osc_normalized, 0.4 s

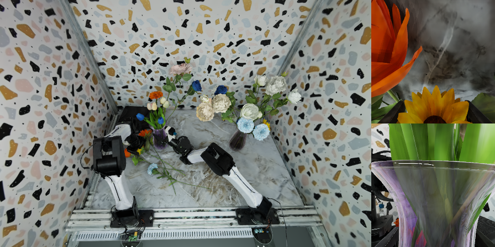R 431 202 149, 53 78 33, 82 -57 1, 75. L 363 324 38, 4 -14 -99, 92 -39 9, 63. Camera -130 61 881, 64 -2 -76, -2 -100 1

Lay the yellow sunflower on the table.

[0.000, 0.000, 0.000, 0.000, 0.000, 0.000, -0.49, 0.002, -0.002, 0.000, 0.000, -0.015, 0.010, -0.77]
